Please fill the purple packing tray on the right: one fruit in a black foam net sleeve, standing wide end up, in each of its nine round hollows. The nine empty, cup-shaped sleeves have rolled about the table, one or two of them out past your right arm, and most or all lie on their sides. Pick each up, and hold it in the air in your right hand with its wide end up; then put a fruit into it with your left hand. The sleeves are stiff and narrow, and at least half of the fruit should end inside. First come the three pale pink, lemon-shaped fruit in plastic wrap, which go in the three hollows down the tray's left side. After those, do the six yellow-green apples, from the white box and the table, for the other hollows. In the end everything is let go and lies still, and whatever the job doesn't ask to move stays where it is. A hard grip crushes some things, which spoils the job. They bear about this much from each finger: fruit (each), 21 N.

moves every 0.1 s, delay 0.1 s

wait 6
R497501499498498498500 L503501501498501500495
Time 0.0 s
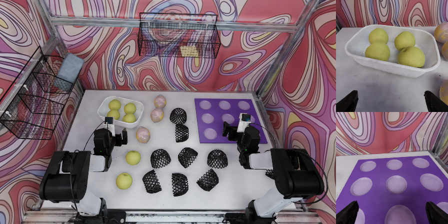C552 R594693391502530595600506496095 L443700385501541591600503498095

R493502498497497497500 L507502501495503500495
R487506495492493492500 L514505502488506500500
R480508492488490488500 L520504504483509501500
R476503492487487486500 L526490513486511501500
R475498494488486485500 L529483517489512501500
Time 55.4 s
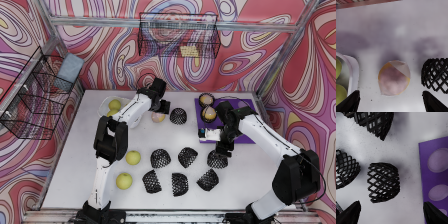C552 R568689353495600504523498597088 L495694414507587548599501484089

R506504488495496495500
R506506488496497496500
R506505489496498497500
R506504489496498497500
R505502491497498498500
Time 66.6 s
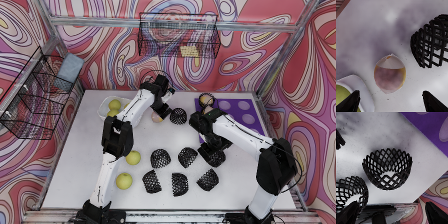C552 R565691347536593499581469550094 L499695412510593535572517433089

R501508498495498498500
R501508498495498498500
R501506498496499498500
R501503498
R500501498
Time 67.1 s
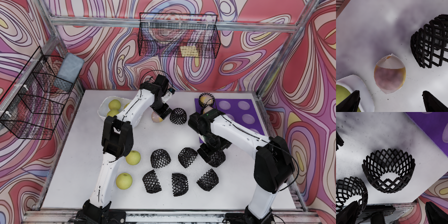C552 R565693347538592497579469552094 L499695412510593535572517433089

R500500498
R500500498
R501500498
R501500498
hold
R500505500 L499504501
R499510501500499501500 L497507503
R499521506502499502500 L496516508501499500500
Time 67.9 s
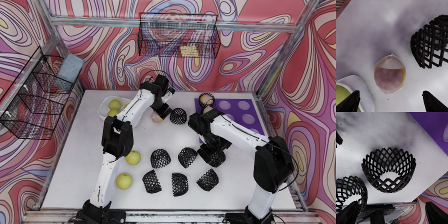C552 R566693346539592496579469553094 L499695413510593535573517433089

R497531512504498504500 L495526511502499499500
R499535514504499504500 L493538509500499500500
R501535516504499503500 L492545507
R503530514503500502500 L494540506498500501500
R503527512502499501500 L495536504
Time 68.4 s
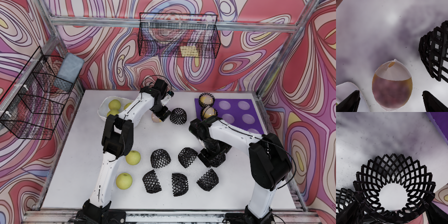C552 R568705347539592494578470554094 L498704416510593536573518434089

R501520512503499501500 L496526503
R500515512503499502500 L495520501
R498508511504499502500 L496513502
R498504509504500502500 L496510500
R498502507503500501500 L496509498
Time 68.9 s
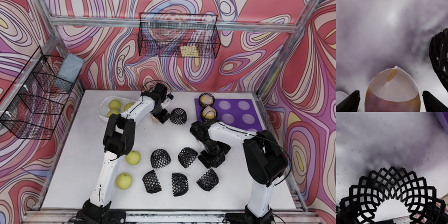C552 R569711348539592494578471555094 L498711417510592537573518434089

R499501506 L496509497
R499501505 L495509496497500501500
R499501505 L495509496497500501500
R499500505502500500487 L496509496497500501495
R500500504502500500487 L496507496497500501495
R500500503501500500492 L498505497498500501494
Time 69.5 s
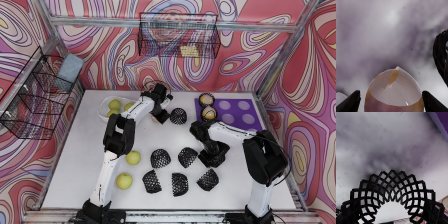C552 R568712349538592495579470554089 L497712418510592537573518434088

R500500503501500500493 L499502497499500500494
R500500503501500500493 L499501497499500500494
R500500502 L500499498499500500494
R500500502 L501496501501500500494
L501495502
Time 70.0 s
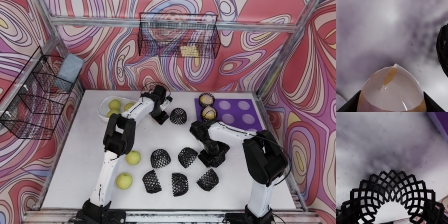C552 R569712349538592496579470554089 L497715416509594534573517434076

L501495503
L501495502
L501495502
R498495499 L503491501
R496491498500499501490 L505486499501501500500
R497478495499498502490 L502474496501503498500
R498464493497498504490 L499461493502504497500
R497449493496495511490 L500442489503510492500
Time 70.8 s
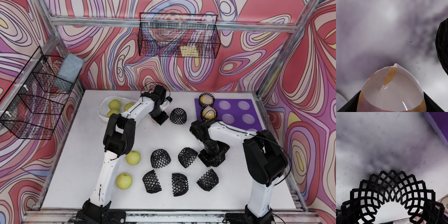C552 R569711350538592496578470554089 L496715415509594532573516433076

R495437492496492518490 L501423483504514488500
R497449490496493516490 L501429489506512489500
R496450491496492518490 L501425487507514486500
R494451493494489521490 L502428482505518484500
R492446499497488525490 L507432477504521482500
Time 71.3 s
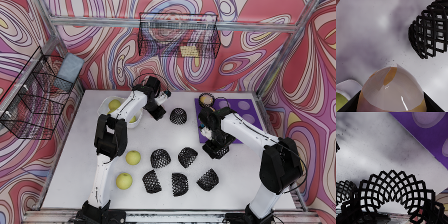C552 R569695352526597499579480558089 L495698411521593532566511425076

R491440503501488529490 L512430476505522480500
R488450501504487529490 L525434475506522479500
R484461500505487528490 L536438473506522478500
R484475496503488522490 L534447478506517481500
R479482507508489522490 L535449478505517480500
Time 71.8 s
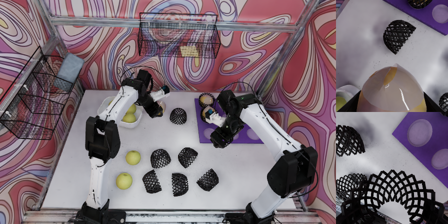C552 R569678358498600503576500565089 L497683404544587523549498413076

R475484518514490524490 L540448475505518478500
R477484516514493520490 L534451479505515481500
R478486514515493522490 L537448476505516480500
R477487513516492524490 L539444474505517478500
R480487508513492521490 L532448478506514481500
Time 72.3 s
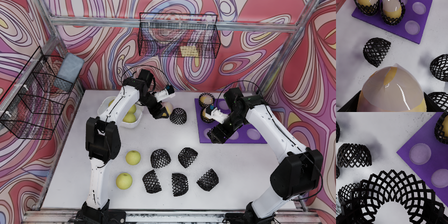C552 R565677363477597512569508572089 L507677397562578512533488406076

R479485511515492522490 L532450476506515479500
R476483514517491525490 L532451475507517478500
R475484514519490528490 L531452476509518477500
R475482516520489530490 L529455476511518476500
R472480518522487530490 L525460477511517477500
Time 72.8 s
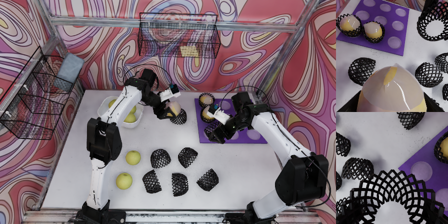C552 R562680367456587522564514576089 L516670391575566503517485403076

R470478518524486530490 L521463479510516478500
R468477517525484529490 L519464482510515479500
R467476516526482528490 L517465483510514480500
R467479514524481526490 L515467483510513482500
R469486511521481524490 L514467483509512483500
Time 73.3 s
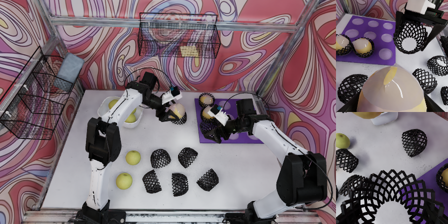C552 R556681373431566531551514585089 L521669387585553495502487401076

R470493507517482522490 L513466484509511484500
R472494504515483520490 L512466484508510485500
R474490503514484518490 L511468484507509486500
R479485501512487514490 L510469485506508488500
R482484500511489513490 L509469486506507489500
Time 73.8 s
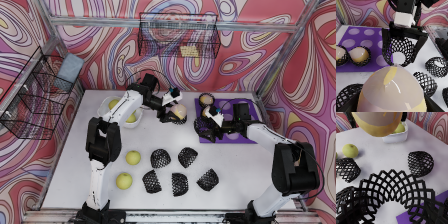C552 R549684378417547528537510592089 L523668386588546491494491401076

R484486498510489512490 L508469486506507489500
R483490497509489512490 L508470486506507489500
R483492496508489512490 L508471486506507489500
R484493494506489512490 L507472486505507489500
R484492493504490511490 L507471486504506490500
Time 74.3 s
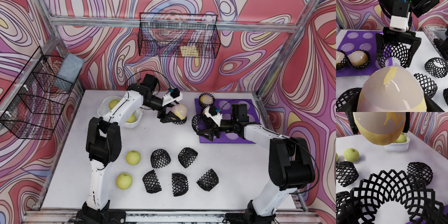C552 R547684381411537527531503595089 L524667385589543489491494401076

R486491491503491509490 L506471487504505491500
R488490490502492508490 L506472487504505491500
R490490490501493506490 L505475489504504492500
R491491490500493506490 L504480492503503494500
R491492490500494505490 L502489496501502497500
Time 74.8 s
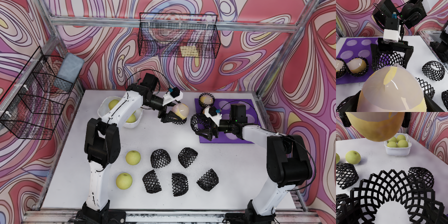C552 R545684381409532526528501596089 L525663383591539487488497401076

R491492490500494505490
R492493491500495504490 L500504502
R495495493500496503490 L499504502
R498497496 L500504502
R500498498 L500504503
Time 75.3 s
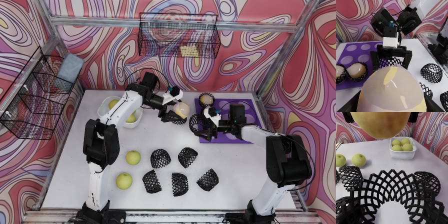C552 R543683379406529521522503597089 L526659381592536486486499401076

L500504503
L500504503
L500506503
L500507503
L500507502
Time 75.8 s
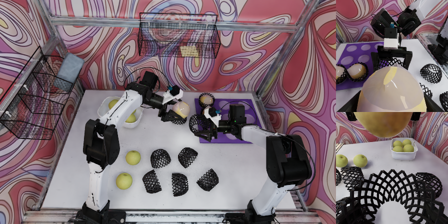C552 R543682379406528520522503598089 L526658381592536486486499401076

L500505502
L500503501
L500502501
hold
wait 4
L506501501501500500500
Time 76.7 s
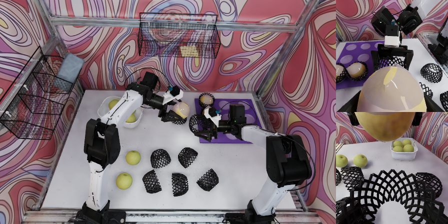C552 R543682379406528520522503598089 L526659382592536486486498401076

L512501501502500499500
L526501502503499498500
L538501501504499498500
L543506499
L543510498
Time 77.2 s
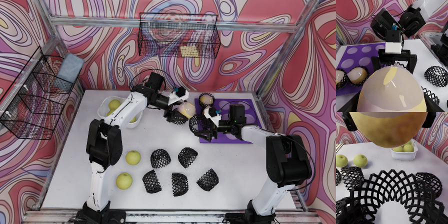C552 R543682379406528520522503598089 L534659382593536487485503401076

L537518499499498500500
L531525501497497500500
L523529500497497501500
R495498498 L521534497496498502500
R496497498 L515528496497499502500
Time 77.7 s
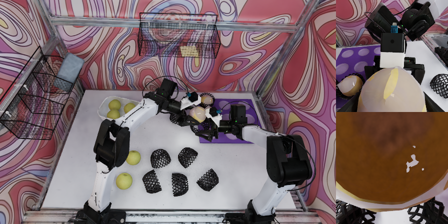C552 R544683379407529521523504597089 L546666380592536486485500401076

R498498500 L508518500
R501498501 L503507503
R501498502 L501502504
R501498501 L500502503
R501498501 L500503502
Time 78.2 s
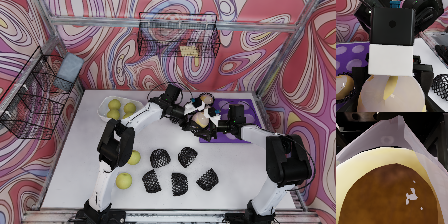C552 R543683378406529520522503597089 L549672378592537485484498401075

R501498501 L500503502
L500503502
L500503501500499500508
L499502501500499500508
L499503500500499501506
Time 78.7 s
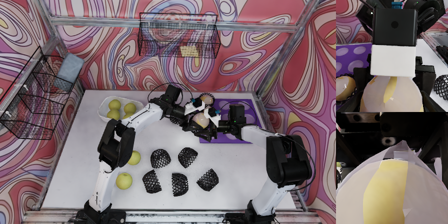C552 R543683379407529521523503597089 L549672379592536486485500401080

R499497500 L498502499
R499497500
R499497500
R499497500 L494499501
R499497500 L490497503
R499497500 L482493503499498501500
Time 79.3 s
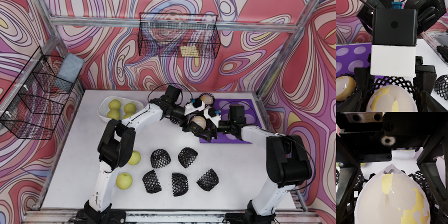C552 R543683379407530521523503597089 L549672379592536486485500401083

R499497500 L473489504499497502500
R502497503502502501490 L463486506500494503500
R505497507503505501490 L458484506500493503500
R510498513505512501490 L456484505501491503500
R514500517507519501490 L457484504502491503500
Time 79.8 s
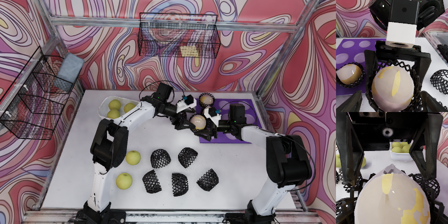C552 R543682379406527522523500597089 L539671382592538491492496400083

R520505519505526500490 L463485503503492503500
R524507523503531499490 L469486503503493503500
R526508524501534499490 L474488502503495502500
R527508525500536499490 L477490501502495502500
R528509525501537500490 L481491501502496502500
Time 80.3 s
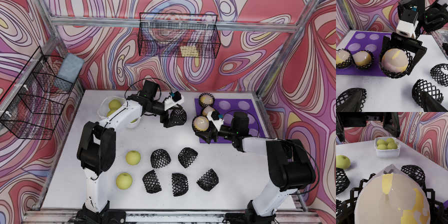C552 R548687381414526544546500589089 L525668384591542502503496400083

R530509525501537500490 L484491500503497501500
R531509524502537500490 L487490500503498501500
R531508523502537500490 L487490499503498501500
R533508523502537500490 L488489500503498500500
R534510522502538500490 L487489500503498500500
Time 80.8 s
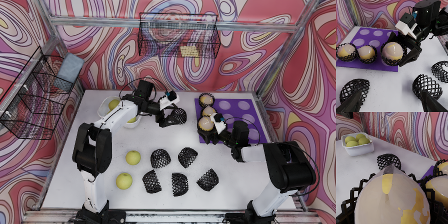C552 R555692386436529571574502567089 L520668384590544506508496400083

R533513520502536500490 L488489500503498500500
R530517517501534500490 L488489500503498500500
R528523514500530500490 L491490499
R526523511500527500490 L494491498
R524520509501522500490 L496491498
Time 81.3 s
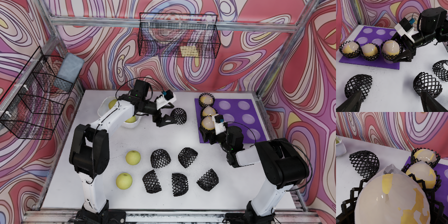C552 R561698390459530586591502542089 L517667385589545508511496401083

R521516507502518500490 L497491498
R518512506503515500490 L497491498503501500500
R515510505503513499490 L497490498503501500500
R513510503503511499490 L498491499
R512510503502510499490 L498492500
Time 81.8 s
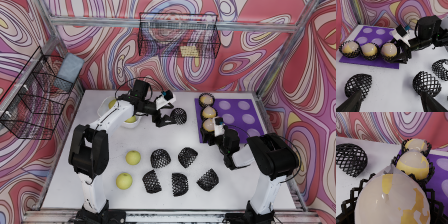C552 R564705392469531590595502532089 L517667384589545508511497401083

R512511502502509499490 L499494501
R512511502502509499490 L500496502
R511509501502508499490 L501496502
R511506501502508499490 L501496502
R511503501502508499490 L501498501
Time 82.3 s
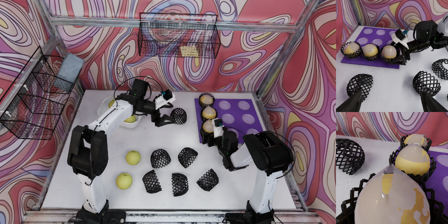C552 R564708392470532590595502531089 L516665384589545509511499401083

R511503501502508499490
R511504501502508499490
R510504500501507499490
R508502501501506499490
R506499501501504499490
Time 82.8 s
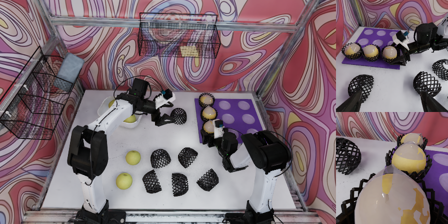C552 R565709392473531591596502527089 L516665385589545509510499401083

R503499502
hold
hold
hold
hold
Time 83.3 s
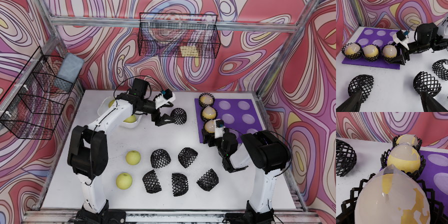C552 R567708393477530593597500523089 L516665385589545509510499401083

hold
R499502500 L498502498499499500500
R499504500 L495504496499497501500
R498507500 L488507491498493503500
R498508500 L481510488498488505500
R498506501 L472511484497483507500
R499502502 L467513483497480508500
L475510491497484506500
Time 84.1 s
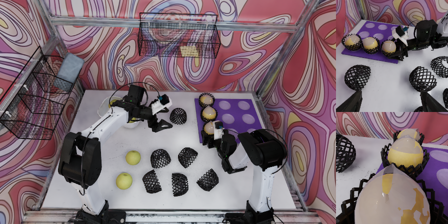C552 R567712392477530592597500524089 L511668378586549516520497402083

L475512492497484507500
L473516491497483507500
R499502500500500500514 L467522482495480508500
R499502500500500500508 L464519480495479509500
R499502500499500500506 L464516483496478509500
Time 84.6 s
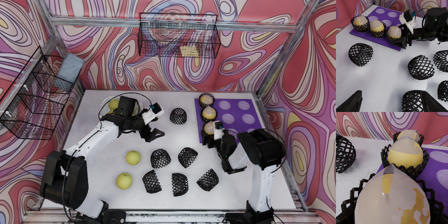C552 R567712392477529593597500524089 L501673371578556527536495407083

R500504499 L463517484496478509500
R501506498497500500500 L462522482494477509500
R501507498497500500500 L462523481493477509500
R501507498497500500500 L461525478492477509500
R501506498497500500500 L461526476492477510500
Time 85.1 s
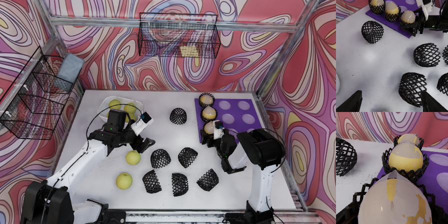C552 R566710393477527593597501524095 L489677362565563543557497418083

R501506498 L461526475492478509500
R501504498 L462525476492479509500
R502503497 L468524480492481508500
R502502495 L473523484492484507500
R504502489 L477523486493486506500
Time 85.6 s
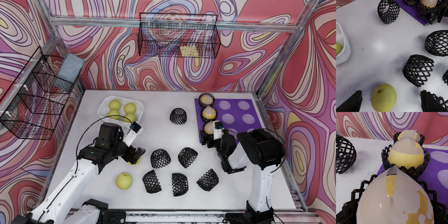C552 R566712393477529593597501524095 L476682353547570553576499435083

R505502482 L479522487493488506500
R507495477 L482520490494490505500
R507485475 L485518493495491504500
R507476475502500500500 L487517495496492504500
R506471476500500500500 L488517495496493504500
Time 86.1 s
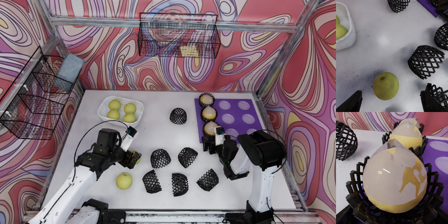C552 R568715384477535591597501524095 L471687349539574555582499442083

R506473478496502500500 L490515496497494503500
R506483476490504500500 L491515496497495503500
R506495475484509502500 L493515497497496503500
R506503475480513504500 L494515498498496503500
R505507476477516506500 L495512499499497502500
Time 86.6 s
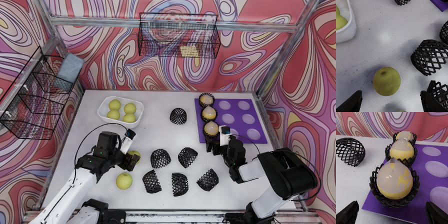C552 R569702377479537591598505521095 L469690348536576554584500445083

R505507479476519507500 L496510500499497502500
R504502481477520508500 L497506501500497502500
R503500480478520507500 L497505501500497502500
R501501477477520505500 L496505501
R497501475475518503500 L496505501
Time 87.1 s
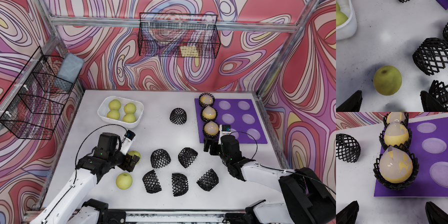C552 R566700371490557581598518500095 L469691348534577554584500447083

R494499474475518501500 L497505500
R493496473475518500500 L498504500
R493497471474518498500 L499503500
R494501470472517497500
R494501470472517497500
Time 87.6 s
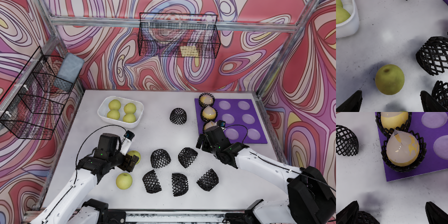C552 R558696365498577564595520478095 L468692348532577555586501448083

R493499470473517497500
R489497471474516499500
R486496470474515500500
R485495470474516501500
R483494470474516502500
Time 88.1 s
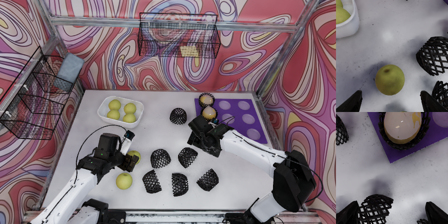C552 R549694360506592539589512457095 L468693348532577555586501448083

R480492475477516504500
R479491479480516504500
R485492483485512503500
R488494483485511502493
R491495482485510502493
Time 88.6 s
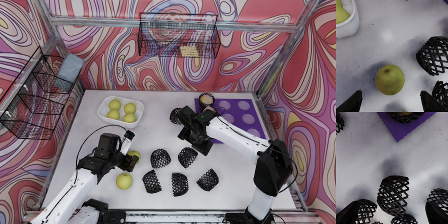C552 R538690358502598519579510440093 L468693348532577555586501448083

R490495483486510501500
R493497484488507500500
R496500484489506499500
R498503484490505499500
R498504486490505499500
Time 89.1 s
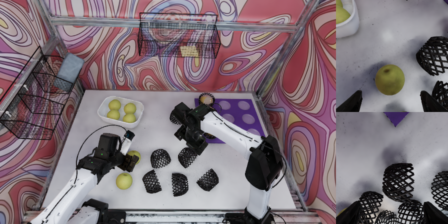C552 R533689356499600508573506432088 L468693348532577555586501448083

R499503487492504499500
R500504489494502499500
R502506490495501498500
R503506491495500498500
R503505492496500497500
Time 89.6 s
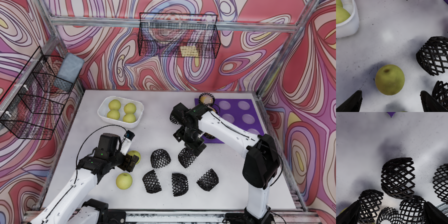C552 R531690355498600502569503428088 L468693348532577555586501448083

R504505492496500497500
R504504492497500497500
R504503492497499497500
R504503492497499497500
R505503493497499497500
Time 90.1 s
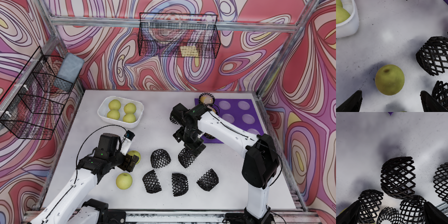C552 R531691354498600502568503427088 L468693348532577555586501448083

R505503494497500497500
R505503495497500498500
R503503497
R502501498
hold
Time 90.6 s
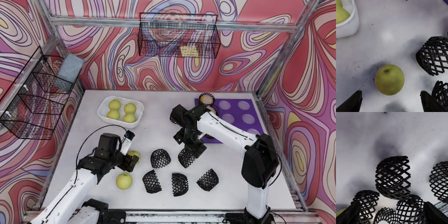C552 R532692353500600499569499427088 L468693348532577555586501448083

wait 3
R500503502
R500507503
R497516506502500501500
R492523510504499502500
R494528508503499502500
